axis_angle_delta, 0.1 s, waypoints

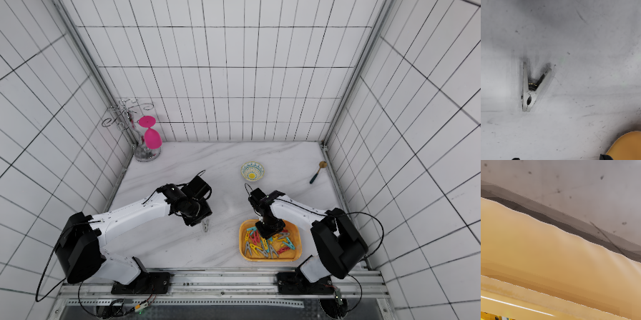R 172 -185 41, -7 -6 -100, 45 -89 2, 32. L 219 82 110, 17 -24 -96, 47 -83 29, 46. Camera -134 -63 887, 64 0 -77, 0 -100 0

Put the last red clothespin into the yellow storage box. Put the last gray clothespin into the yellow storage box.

right position: 0.4 2.4 4.5; rotation: 0.75 -0.64 0.14 1.2
left position: 0.5 4.0 -0.5; rotation: 0.60 0.79 -0.16 3.3; gripper: 4.7
